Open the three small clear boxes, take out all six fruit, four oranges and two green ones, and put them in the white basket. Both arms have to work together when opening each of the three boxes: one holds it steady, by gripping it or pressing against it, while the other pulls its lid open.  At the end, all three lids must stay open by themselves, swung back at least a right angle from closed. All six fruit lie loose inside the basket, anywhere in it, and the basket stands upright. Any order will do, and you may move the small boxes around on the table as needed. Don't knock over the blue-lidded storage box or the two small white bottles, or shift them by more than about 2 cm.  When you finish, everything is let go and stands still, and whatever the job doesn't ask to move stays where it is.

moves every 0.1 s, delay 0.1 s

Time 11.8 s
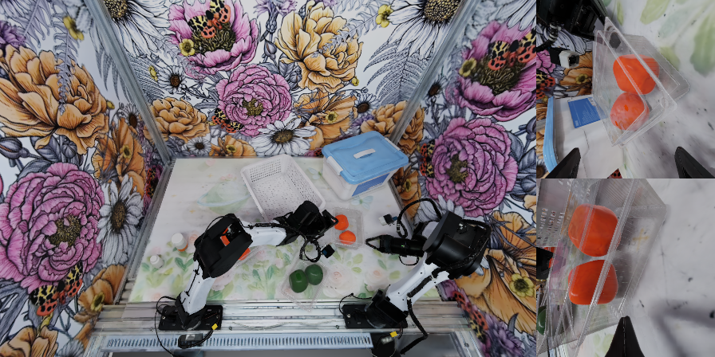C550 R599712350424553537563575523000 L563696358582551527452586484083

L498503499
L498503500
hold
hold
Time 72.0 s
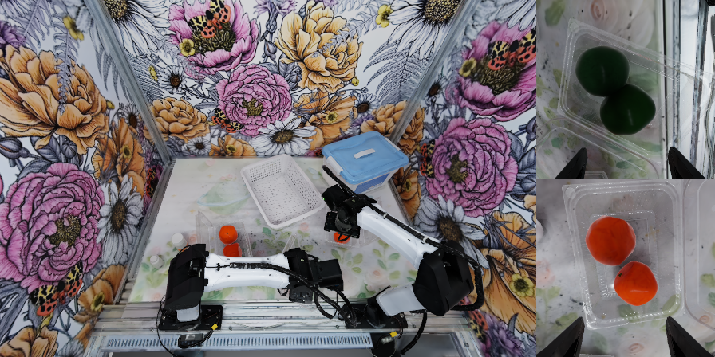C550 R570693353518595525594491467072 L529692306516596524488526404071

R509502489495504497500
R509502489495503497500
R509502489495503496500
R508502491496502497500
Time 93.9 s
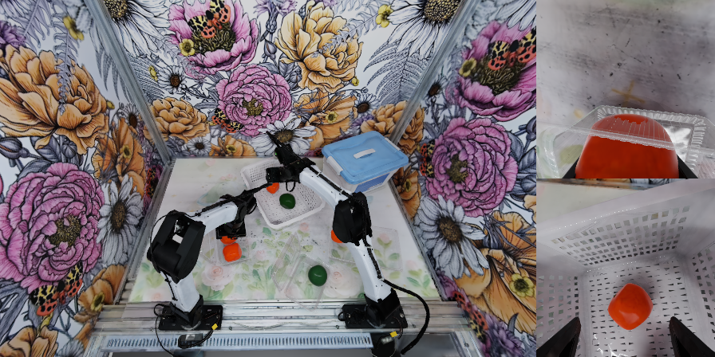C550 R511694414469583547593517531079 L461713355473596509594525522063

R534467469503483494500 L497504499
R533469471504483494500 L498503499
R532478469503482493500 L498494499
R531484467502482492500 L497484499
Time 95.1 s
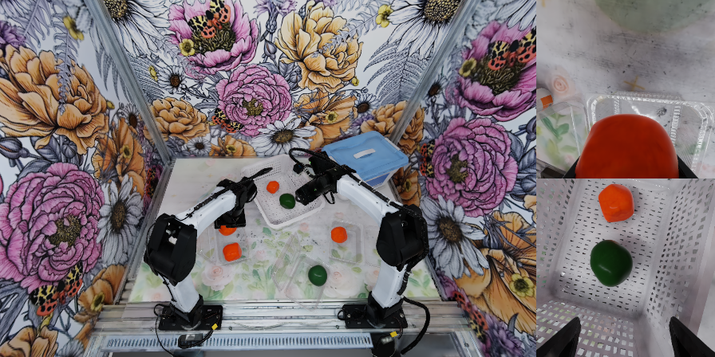C550 R539687387470589533574500567079 L462695358473596509595525520063

R533496463501481493500 L516471527508515504490
R533497464501481494500 L519475530507517505490
R532499464501481494500 L519478532507517505490
R532501464500480494500 L519480534507517505490
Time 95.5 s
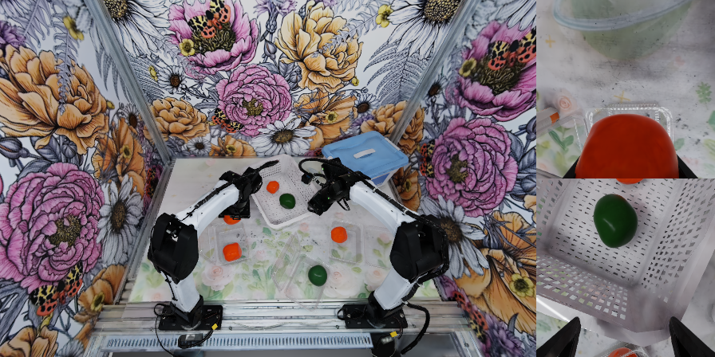C550 R550688377472592529563495578079 L468687367474594521597524508063

R532502463500479494500 L521480536508517505490
R531503463500479494500 L523480538508517505490
R532504463499479494500 L525482540509518504490
R532505463499479495500 L525484540509518504490
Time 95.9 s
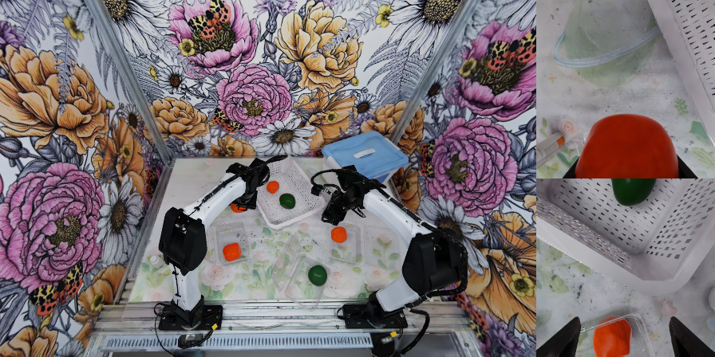C550 R561690367474593524549491587079 L474683378476592530596527495063

R532506464499479495500 L526485541509517504490
R532507463498479495500 L528487543510517504490
R531507463498478495500 L530488544510517503490
R531507464498478495500 L530489543510517503490
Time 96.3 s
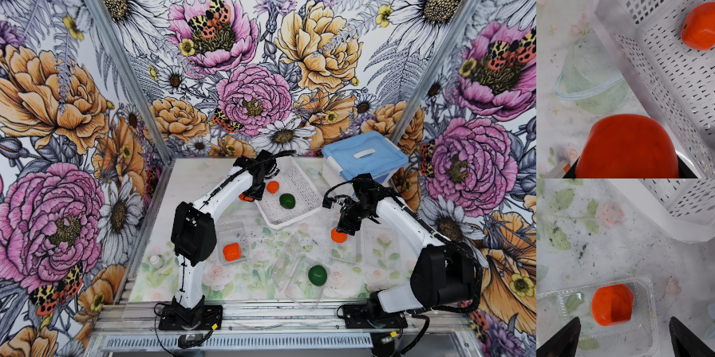C550 R573693359476595520534489593079 L482681389479590539594530481063

R519505471498483497500 L531491543511518502490
R508501480498488499500 L533493543511518502490
R499499487498492501500 L533494542511518502490
R498499490498495502500 L536497543511518501490
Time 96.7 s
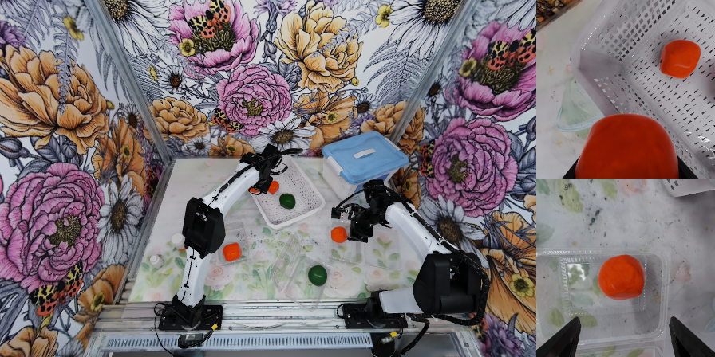C550 R578694354478596517523488597079 L489681401484587547589533468063

R497498490498496502500 L537499541511518500490
R497498490498497502500 L536500538511517500490
R498498491498498502500 L530497529509514499490
R499499493 L529497524509513498490
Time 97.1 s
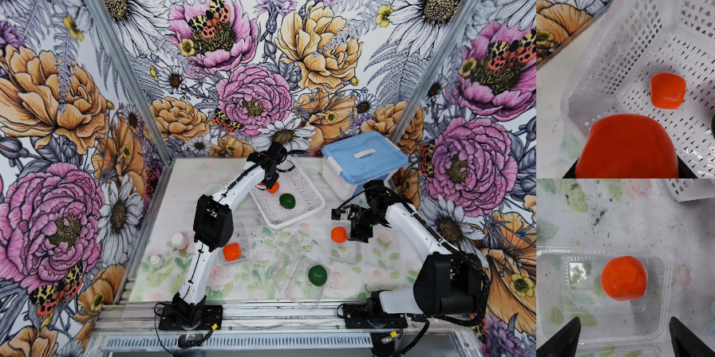C550 R578694353476596516519488597079 L496685411489584554582538458063

R500500496 L527496521508511497490
L527496521508510497490
L526498520508509497490
L524498517507508497490
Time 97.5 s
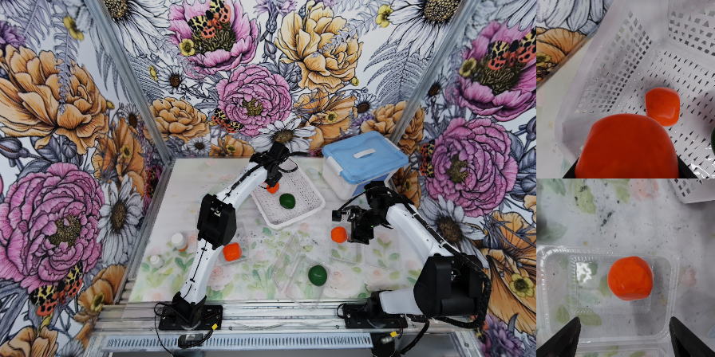C550 R578694352475596515519490598079 L500687415493582557579540453063

L522496515506508497490
L521495514506507496490
L521494514506506496490
L520495514506506496490
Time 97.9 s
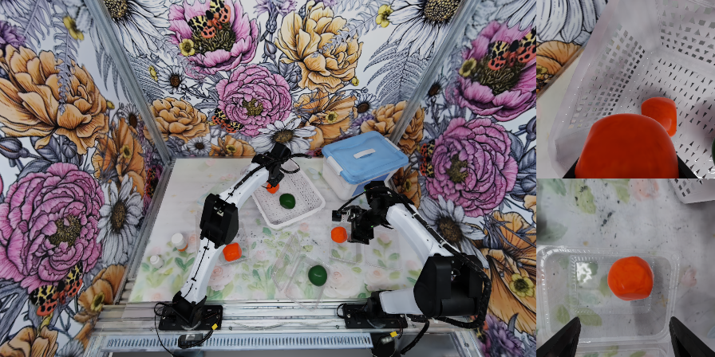C550 R578694352475596515519490598079 L502688417496581559576541449063

L519495513506506496490
L517494510506505496490
L515493509505503496490
L513493507505502497490
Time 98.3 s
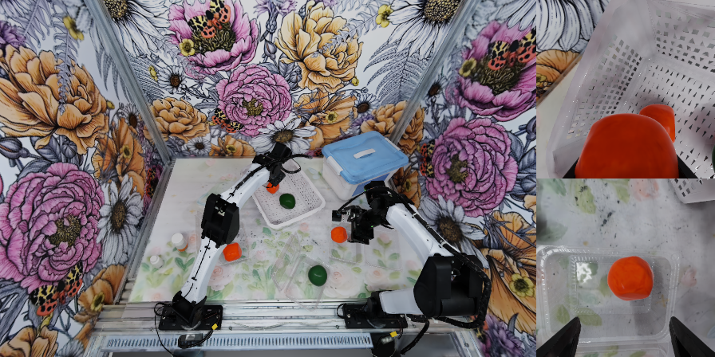C550 R578694352475596515519490598079 L504688419498580560575541448063

L513494506504502497490
L513494506504502497490
L512494506504502497490
L511494506504502497490
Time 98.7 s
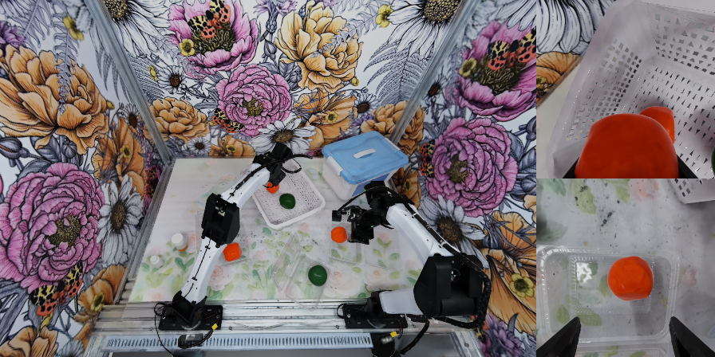C550 R578694352475596515519490598079 L505688420499579561575541448063

L508494504503502498490
L505495503
L502497502
hold
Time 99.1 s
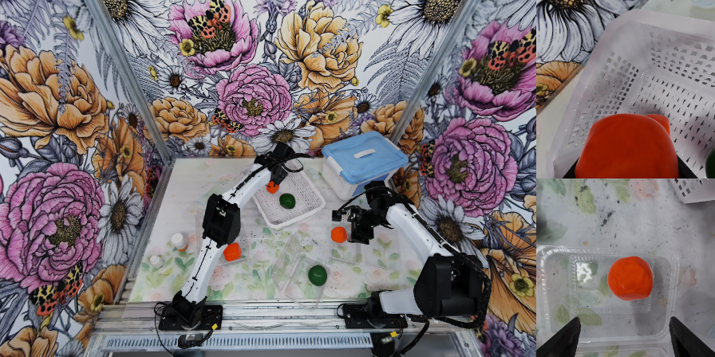C550 R578694352475596515519490598079 L507686421502577563575541448063

L499502500
L499503499
L499502499
hold
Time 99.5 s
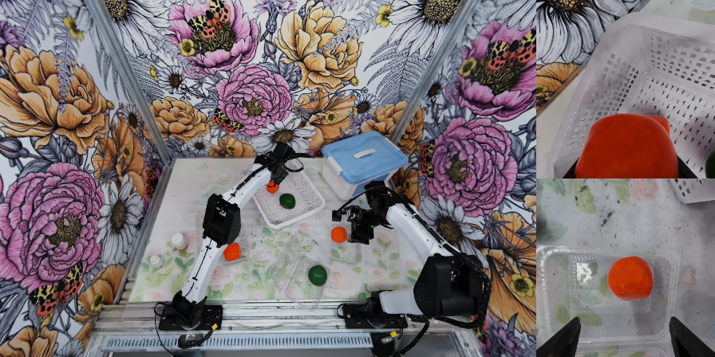C550 R578694352475596515519490598079 L508687421502577563574541447063

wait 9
R497506502502497497500 L499508486496502502490
R495512503505494494500 L499516473492505504490
R493516505507492491500 L499517463490508505490
R492515509510491490500 L503503460491510504490
R492513513512490489500 L505491460493510503490
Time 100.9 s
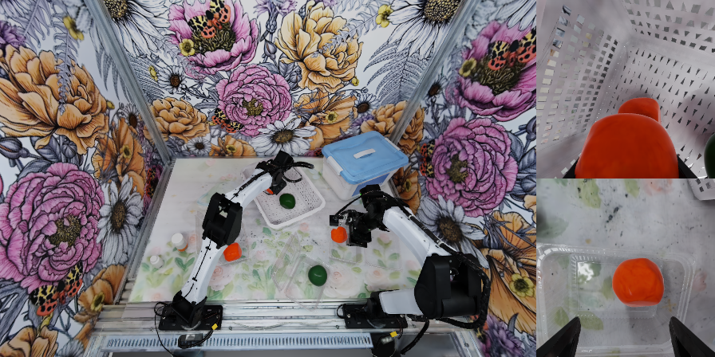C550 R576699350480597514513488598079 L506699412498585553569540439063

R494512515513491489500 L504496460492510503490
R494519517511493492500 L501511471494507502490
R495525520509496495500 L499521483497504501490
R496522519507498497500 L500514495
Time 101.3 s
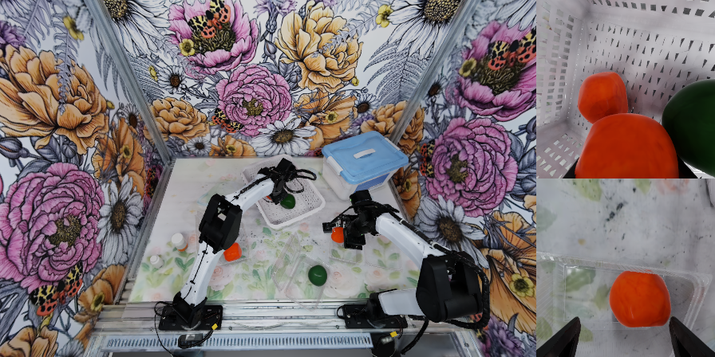C550 R575705352486597520505480598079 L507706401498590544562536430063

R495521518505498498500 L503507502504501497490
R495520516504498498500 L505503507505501496490
R495518512502499498500 L504502506504501497526
R495515510 L503500504503500497526
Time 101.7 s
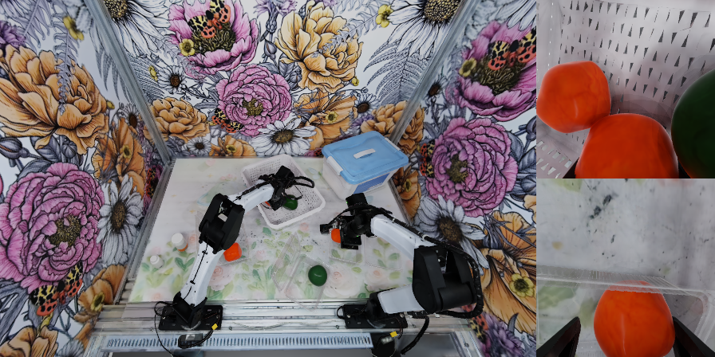C550 R574712355487597522504479598079 L507711401499589545561536430066

R495510509503499499500 L503497503503500498522
R496508508 L501496501
R497507507502499499460 L501488501
R497507506501499499460 L500482501
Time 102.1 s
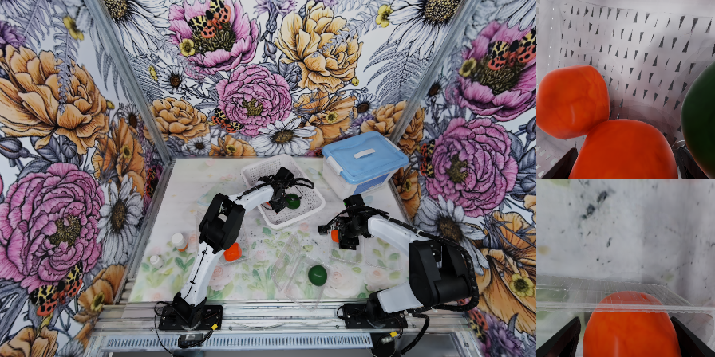C550 R574714356487596523503477597061 L507712402500588547562537430087

R497506505501500499464 L500467500
R497505504501500499470 L500452501
R497504504501500499470 L501446502
R497504503501499499470 L499442500
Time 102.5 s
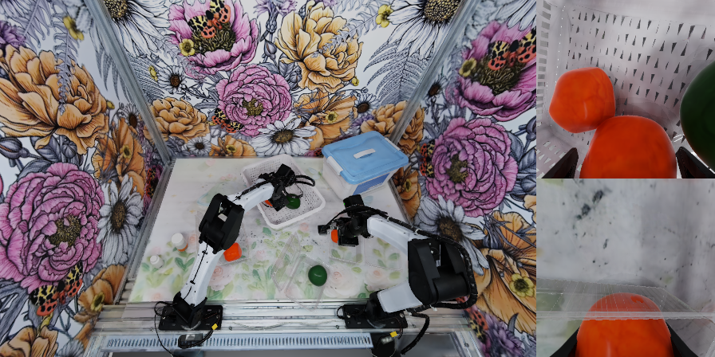C550 R573714357486596524504477597056 L508705403500588547562537430087

R497504503 L496442496
R498503502 L495438494
R499501501 L488449481498494498500
R500500500 L480465466496488497500
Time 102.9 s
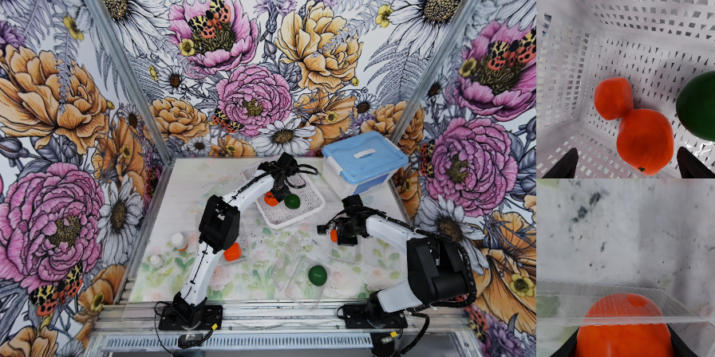C550 R573715357487596524503476597056 L509690404502587549563537431087

R500499500 L476481459494486497500
R500488500 L476483456495483496500
R500476500 L477481459498480494500
R500471500 L479481464499481494500
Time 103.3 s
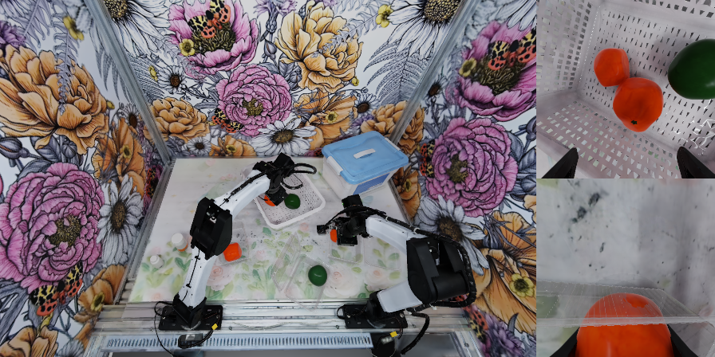C550 R573714357487596523502477597056 L502690391497591542572531437087

R500458501 L478481466500481494494
R500449500 L478482469500481494494
R500443499 L476485467500480494500
R501455497 L481485475500484495500
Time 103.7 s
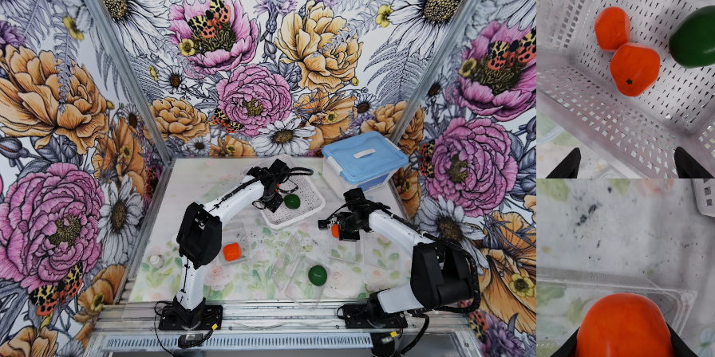C550 R572703359487596525503475597056 L497688381495592538582525449083

R494463503500499499490 L480487473500484495500
R487469511501498498490 L479488471500483495500
R481466522504498499490 L475491464499481495500
R479468528505498499490 L476490463499480494492
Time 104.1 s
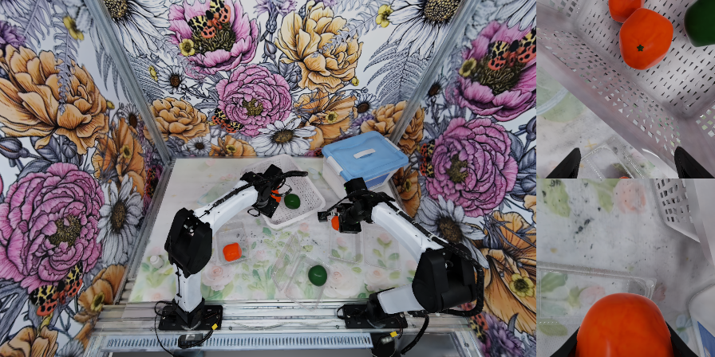C550 R568693363487595527500473596056 L491688373493593536589521461083

R480471528505499499490 L475491463499480493492
R478472529506498498490 L475494462499480493495
R477474529507497499490 L475497461498480493500
R475476531507497499490 L477498461498480493500
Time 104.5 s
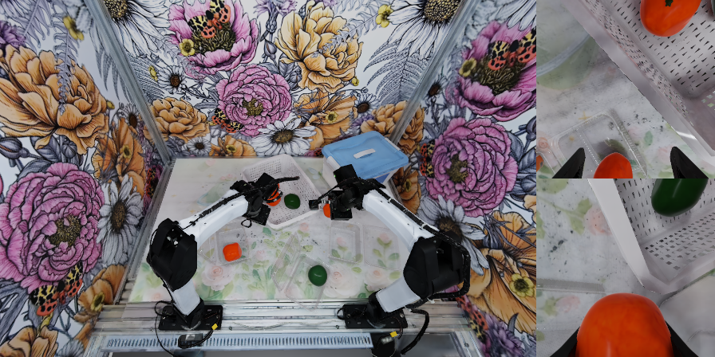C550 R560686373487594532496467594056 L484688362492594533596516477075

R475477532508497499490 L478499461498480493500
R473482534508496500490 L478501459498480493500
R472485534509495500490 L477503458498480493500
R470487536509494501490 L478504458498480493500
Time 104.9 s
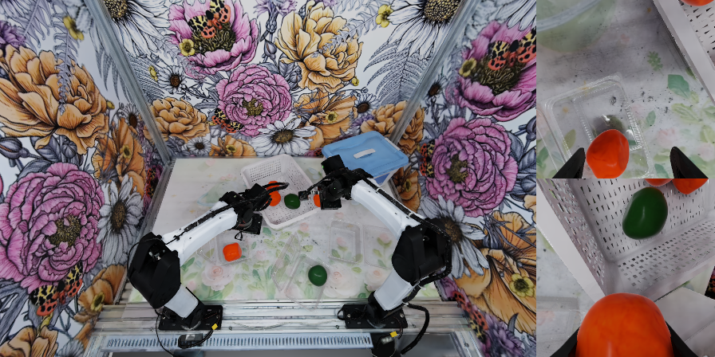C550 R551683382486592536491462592056 L477690351493595530599510493075

R469489538510493502490 L479505457498480493500
R468490540511491502490 L480507456498480493500
R468492540511491502490 L480509455498480494500
R467493541511490503490 L485505468498485496500
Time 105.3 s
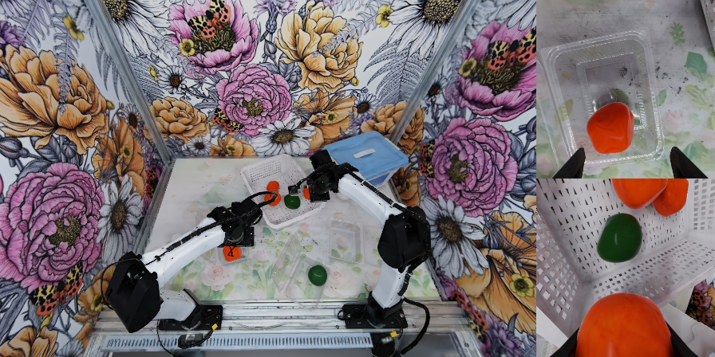C550 R542685392483590540486457589056 L472693338495596528599503510075

R466494541510489503490 L490501481498489498500
R468494539510489503490 L494498492499493499500
R475492529508491504490 L495499493499495500500
R478491524507492504490 L495499493499497500500
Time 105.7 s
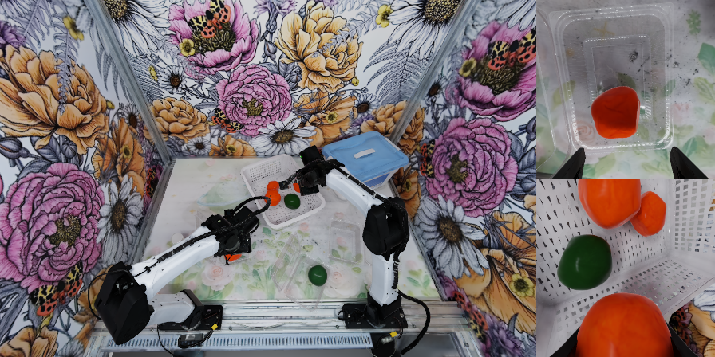C550 R534688403480588544479452585056 L471694335495596527599500517075

R480489522506492504490 L495499493
R479489523506492504490 L495499494
R481491519505493504490 L496499496
R484492515504494503490 L497499497
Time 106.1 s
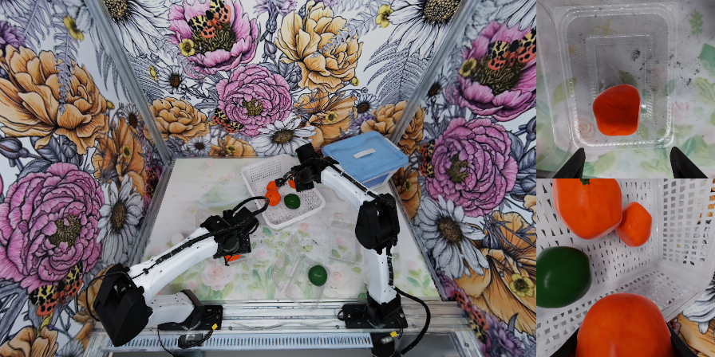C550 R530689408477586545476450583056 L470693334495596527598499519075

R486491513504494503490 L498500498
R487490512504494503490
R488490511504495503490
R488491511503495503490
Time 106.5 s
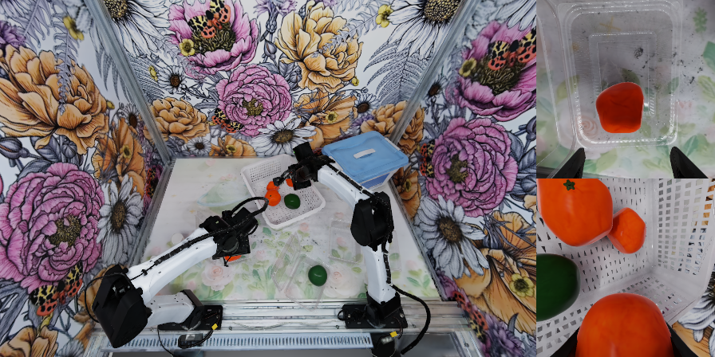C550 R527690411475585546473449582056 L470693333495596527598500519075

R488491511503495503490
R490491508503496503490
R493491504502496502490
R494490502502497502490
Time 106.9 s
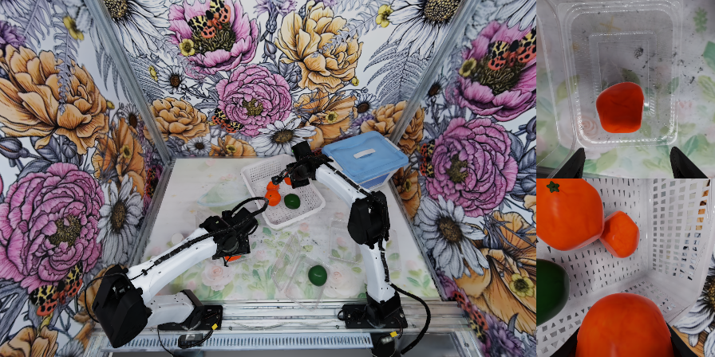C550 R526690413474585546472448581056 L470693333495596527598500519075

R494490502502497502490
R494490502502497502490
R494490503502497502490
R495492503502497502490
R497495501
